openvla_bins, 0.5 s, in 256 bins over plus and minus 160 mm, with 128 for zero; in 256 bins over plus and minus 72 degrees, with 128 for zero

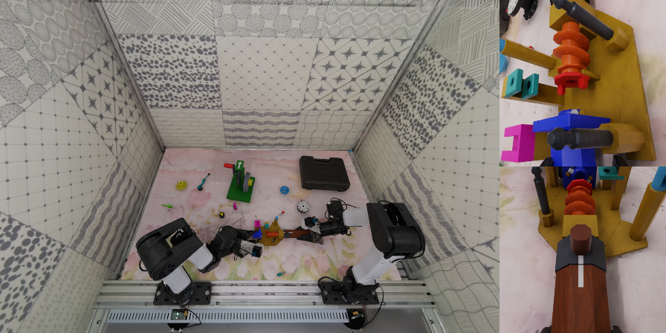R 217 294 882, -87 31 37, -1 -77 63, 32. L 10 303 867, 71 -4 71, -4 100 9, 38. Camera 888, 2 -64 -77

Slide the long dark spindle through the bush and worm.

128 128 128 128 128 128 0 110 140 122 124 122 131 110
